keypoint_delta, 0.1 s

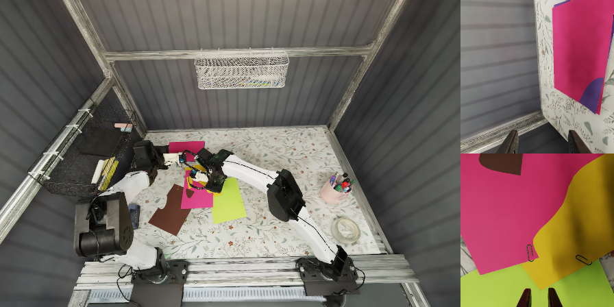R -95 761 399, -20 98 8, 25 -3 97, 16. L -312 660 538, 9 51 86, -4 86 -51, 44. Camera 821, -2 79 62, 100 3 0

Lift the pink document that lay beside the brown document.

R488517497506501485502503495 L494502508499492509500481506
